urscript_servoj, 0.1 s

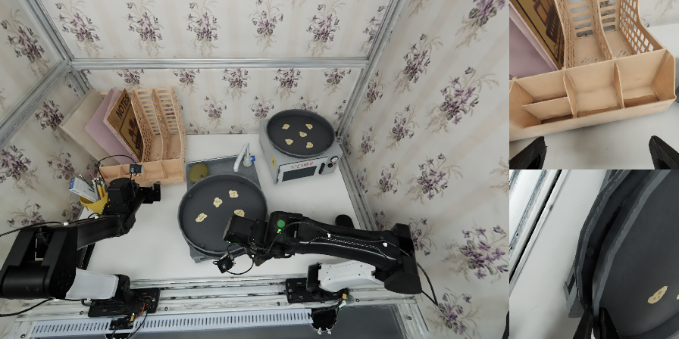R joints 72 67 60 -66 15 -51, 107 -89 167, 34 21 -92, 78 48 40, 5. L joints -3 83 27 29 -3 5, 385 292 106, 89 1 -45, -4 -99 -10, 88. Camera -151 -71 844, 62 -6 -78, -7 -100 2
servoj([1.2545, 1.1680, 1.0439, -1.1449, 0.2601, -0.8853]) # right
rq_move(241) # right
servoj([-0.0592, 1.4403, 0.4654, 0.4996, -0.0485, 0.0818]) # left
rq_move(0) # left

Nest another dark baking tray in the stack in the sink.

servoj([1.2458, 1.1722, 1.0049, -1.1197, 0.2361, -0.8942]) # right
rq_move(255) # right
